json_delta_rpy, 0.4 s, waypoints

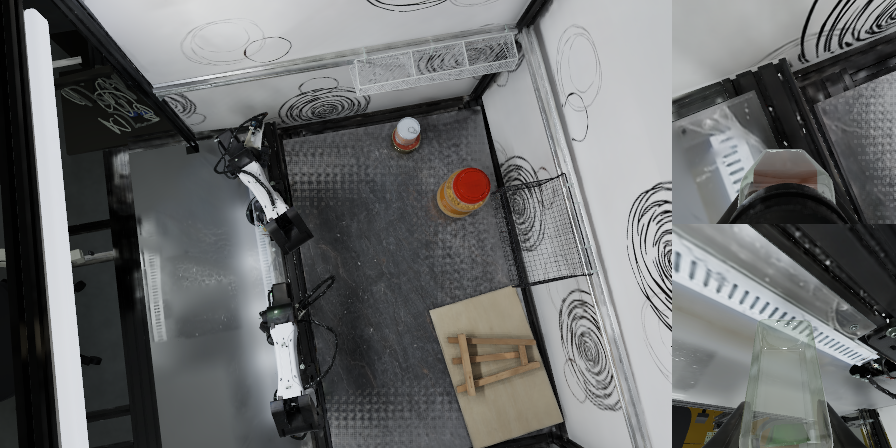R -60 -96 108, -33 -25 -91, 58 -81 1, 44. L -15 493 96, 23 46 -86, 92 -39 4, 44. Camera 139 -16 1537, 3 15 -99, 98 -18 0

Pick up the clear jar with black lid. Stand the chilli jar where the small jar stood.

{"right": {"position": {"x": 69.7, "y": 27.0, "z": 13.0}, "rotation": {"roll": -0.4, "pitch": 0.2, "yaw": -28.4}, "grip": 0.00}, "left": {"position": {"x": 144.2, "y": 1.6, "z": 8.1}, "rotation": {"roll": 1.1, "pitch": 0.3, "yaw": -9.2}, "grip": 0.00}}
